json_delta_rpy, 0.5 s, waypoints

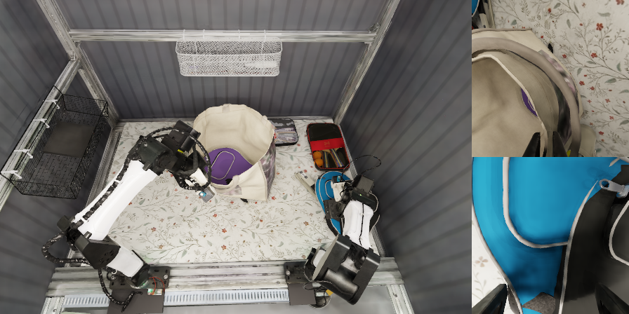R 210 -431 76, 34 -15 -93, 4 -98 17, 80. L 243 66 287, 21 -42 -88, -47 75 -47, 9. Camera -161 -16 970, 57 -3 -82, -3 -100 1

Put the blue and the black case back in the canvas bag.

{"right": {"position": {"x": 25.6, "y": 2.5, "z": -8.5}, "rotation": {"roll": 8.3, "pitch": 1.4, "yaw": 3.3}, "grip": 1.00}, "left": {"position": {"x": 0.0, "y": 0.6, "z": 0.7}, "rotation": {"roll": 0.0, "pitch": -0.2, "yaw": 0.3}, "grip": 0.00}}
